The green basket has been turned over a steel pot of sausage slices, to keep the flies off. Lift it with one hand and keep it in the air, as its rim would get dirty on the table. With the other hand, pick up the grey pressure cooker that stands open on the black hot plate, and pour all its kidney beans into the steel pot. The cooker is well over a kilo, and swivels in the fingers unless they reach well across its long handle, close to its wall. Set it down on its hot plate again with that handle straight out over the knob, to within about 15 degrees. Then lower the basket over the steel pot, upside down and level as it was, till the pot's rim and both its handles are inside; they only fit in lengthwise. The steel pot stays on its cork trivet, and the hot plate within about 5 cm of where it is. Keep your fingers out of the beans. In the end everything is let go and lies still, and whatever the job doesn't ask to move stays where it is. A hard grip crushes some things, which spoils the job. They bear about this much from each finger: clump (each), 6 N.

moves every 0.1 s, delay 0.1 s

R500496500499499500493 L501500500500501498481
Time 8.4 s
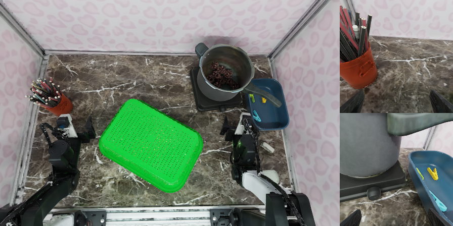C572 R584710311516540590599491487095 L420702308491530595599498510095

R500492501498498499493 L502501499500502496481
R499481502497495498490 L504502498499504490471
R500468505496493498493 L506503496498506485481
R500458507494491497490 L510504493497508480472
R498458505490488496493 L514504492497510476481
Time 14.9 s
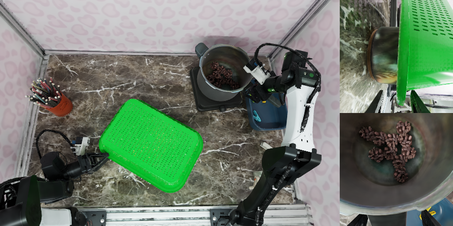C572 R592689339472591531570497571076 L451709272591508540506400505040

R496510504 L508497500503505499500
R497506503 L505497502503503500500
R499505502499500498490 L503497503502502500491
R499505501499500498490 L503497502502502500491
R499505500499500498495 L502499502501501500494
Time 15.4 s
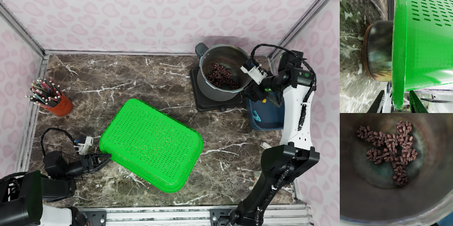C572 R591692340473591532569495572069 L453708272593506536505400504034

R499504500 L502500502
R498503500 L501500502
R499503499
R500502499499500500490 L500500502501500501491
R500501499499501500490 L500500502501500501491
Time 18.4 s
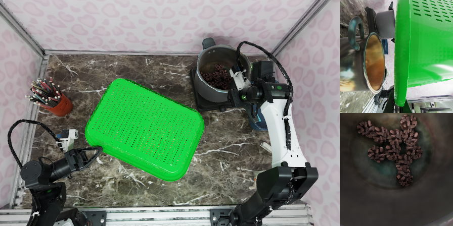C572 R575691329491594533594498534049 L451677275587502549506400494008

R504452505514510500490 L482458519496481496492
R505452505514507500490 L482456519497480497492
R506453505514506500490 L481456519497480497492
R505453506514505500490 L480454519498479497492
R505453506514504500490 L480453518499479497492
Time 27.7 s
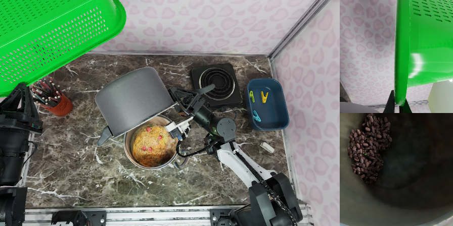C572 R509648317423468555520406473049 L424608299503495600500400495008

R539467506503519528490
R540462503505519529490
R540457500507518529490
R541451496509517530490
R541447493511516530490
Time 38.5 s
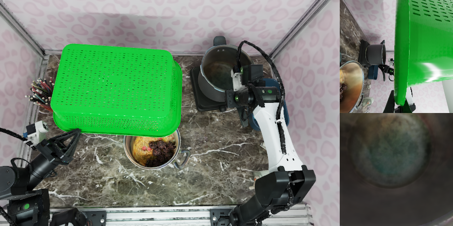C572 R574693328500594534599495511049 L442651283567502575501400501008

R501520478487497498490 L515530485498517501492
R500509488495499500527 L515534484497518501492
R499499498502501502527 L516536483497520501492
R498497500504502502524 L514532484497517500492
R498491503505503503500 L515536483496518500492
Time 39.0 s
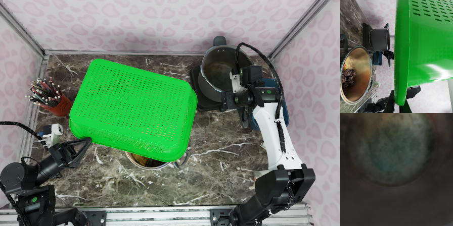C572 R574695327500594533599495514074 L447662279580503559503400501008

R498490501504504503500 L515539481496519500492
R499490497503504503500 L513531483497516500492
R498490495502503503500 L513532483497516499492
R498490495502504503500 L513534483496514499492
R498486493501504503500 L512535483496512499492
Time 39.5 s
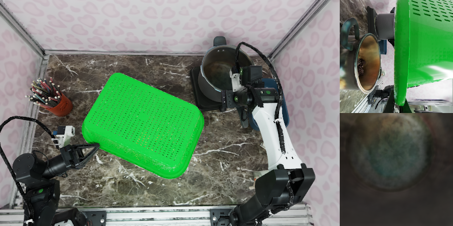C572 R574695329500593536599494514075 L451674277588506547505400502008

R498481491501504503500 L510534484495510498492
R499470486501503502500 L508527485494508497492
R499458481501503502500 L507522487494508497492
R499459483502503502500 L506513488495507497492
R500456482503503502500 L506508488495507497492
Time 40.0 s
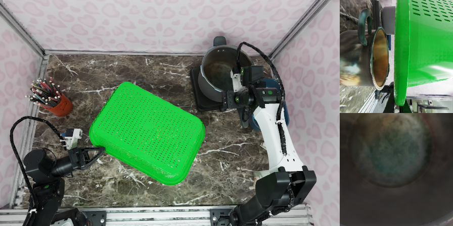C572 R574692327500593536599495514075 L452683275590507542508400501008

R500461480501503502500 L505507488493506496492
R501464480500503502500 L505506488492506495492
R500466481500503502500 L505506488491506495492
R500472482500503502500 L505506488491506495492
R500474483500503502500 L505506489491506495492
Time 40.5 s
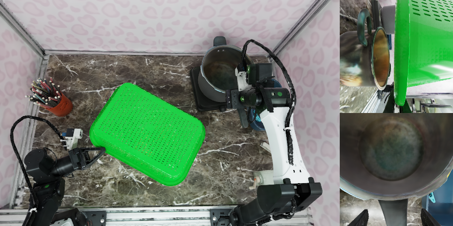C572 R574682324500593537599494514075 L453683275591507541509400498008

R500476484500503502500 L504505491492504496492
R500475485501503502500 L502504494494503497492
R499475485501503502500 L501503497496501498492
R500474485502503502500 L500502498
R500476487502503502500
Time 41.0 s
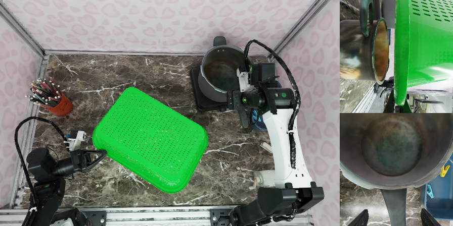C572 R574679322500593536599495514075 L454685272593506536505400505008

R500478488502503502500
R500480488502503502500
R500481489501503502500
R500482490502503502500
R500483491502503502500
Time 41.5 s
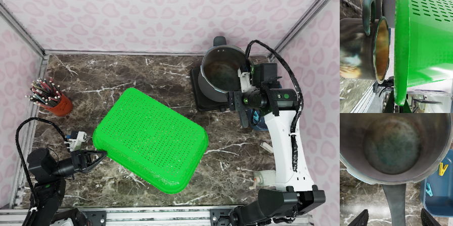C572 R574677320500593536599495514075 L454685272593506536504400507008

R500484491502503502500
R500484491502503502500
R500485493501502502500
R500490495
R500497498
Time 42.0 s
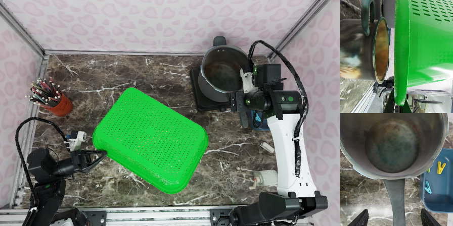C572 R574673319500593538599495512075 L454685272593506536504400506008

R500503498
R500503499
R500503500
R500503501
R500502501
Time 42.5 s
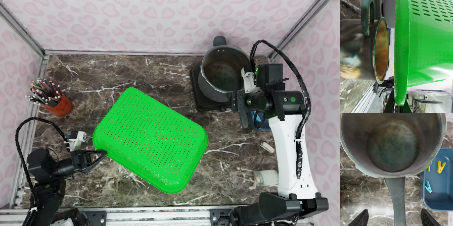C572 R574672318499593537599496511075 L454685272593506536504400506008

R500502501
R500502501
R500502501
R500502501
R500502501
R500502501 L500503500
R500502501 L500505501
R500502501 L499512501
R500502501 L498518502
R500502501 L498524501
R500502501 L498526501503500500492
R500502501 L498525501505500500492
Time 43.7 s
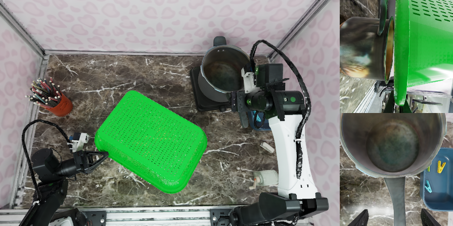C572 R574672318499593537599496511075 L454692272593507536503401510008

R500502501 L498523502507500501492
R500502501 L498518503508500501492
L498515503508501501492
L498515502508501501492
L499514501507501501492
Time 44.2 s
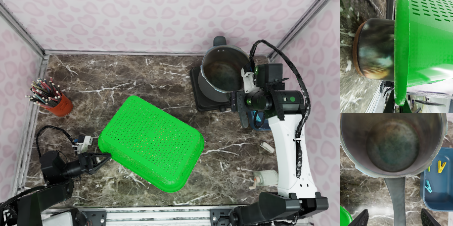C572 R574672318499593537599496511075 L454703272593507536503401511008

L499511501506500501492
L499508500506500501492
L499504500506500501492
L499502501504500500492
L499501501504500500492
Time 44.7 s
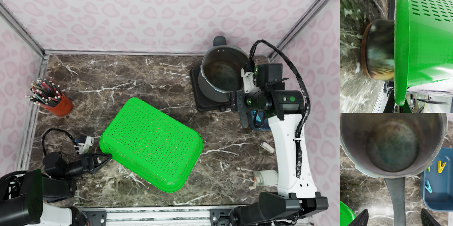C572 R574672318499593537599496511075 L454707272593506536503400508008

L499501501504500501492
L499500500504499501532
L499500500503499501532
L499502501501499501523
L499505502498498500500
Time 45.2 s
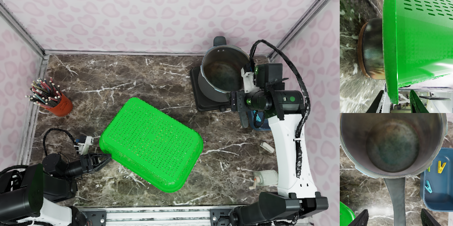C572 R574672318499593537599496511075 L454706272594504534503400502038

L499505503497497500500
L499504503497497500500
L499503503497498500500
L499501503498498500500
L496501504498497500500
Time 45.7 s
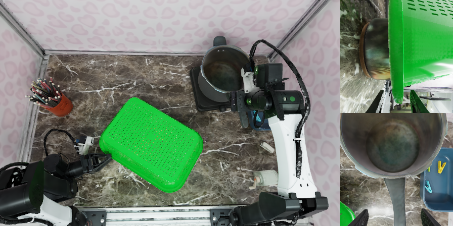C572 R574672318499593537599496511075 L454707272594504535503400503039

L493501506498496501500
L485501509499493502500
L479501513500491503500
L472501516501488504500
L471504516499488503500
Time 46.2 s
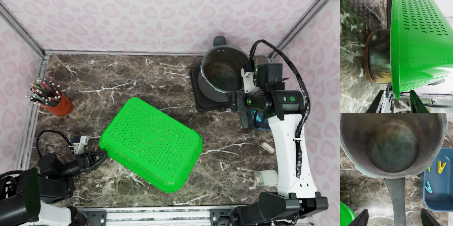C572 R574672318499593537599496511075 L448707275590505543505400503039

L476506512497490502500
L481505509497491501500
L485503507498493501500
L486501507500494501500
L488500507500495501500
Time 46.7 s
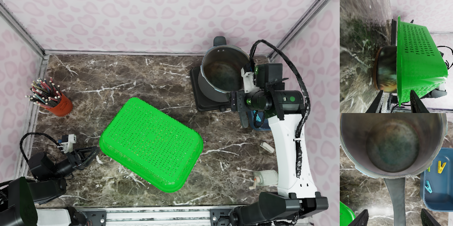C572 R574672318499593537599496511075 L439708279583509556507400506039

L489499507500495501500
L492499506500497501500
L492498506500497501500
L491498506500497501500
L490498506501496501500
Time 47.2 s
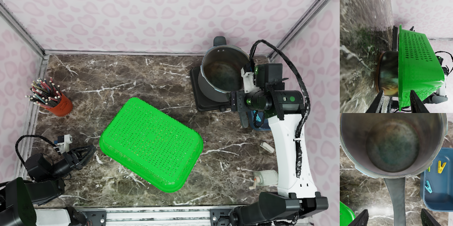C572 R574673318499593537599496511075 L435709280579510560507401508039

L492497506501497501500
L495497505
L498498503
L498498503
L498498503
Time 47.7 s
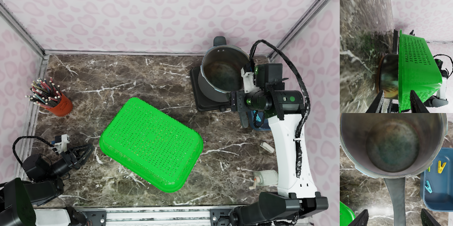C572 R574673318499593537599496511075 L433708282577510563507401508039

L498498503
L498498503
L499498502
hold
hold
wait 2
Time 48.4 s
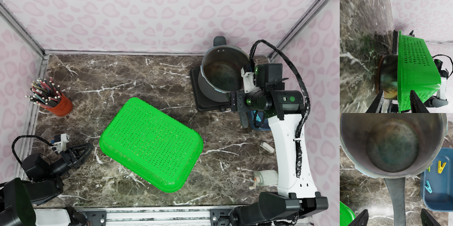C572 R574673318499593537599496511075 L433708282577510563507401508039

hold
hold
hold
hold
hold
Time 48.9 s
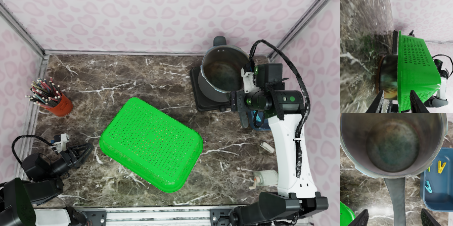C572 R574673318499593537599496511075 L433708282577510563507401507039

hold
hold
hold
hold
